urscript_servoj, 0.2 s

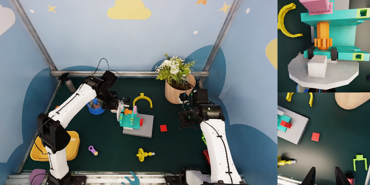R joints -2 67 73 -72 -7 -15, 257 -295 230, 41 10 -91, 26 -97 1, 36. L joints -30 112 112 -75 12 69, 352 63 191, 11 -30 -95, -97 17 -17, 13. Camera -117 -63 898, 63 0 -77, 0 -100 0
servoj([-0.0299, 1.1741, 1.2781, -1.2566, -0.1243, -0.2701]) # right
rq_move(160) # right
servoj([-0.5204, 1.9557, 1.9491, -1.3013, 0.2168, 1.2053]) # left
rq_move(221) # left

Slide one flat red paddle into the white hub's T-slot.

rq_move(164) # right
servoj([-0.5150, 1.9606, 1.9500, -1.3165, 0.2011, 1.2067]) # left
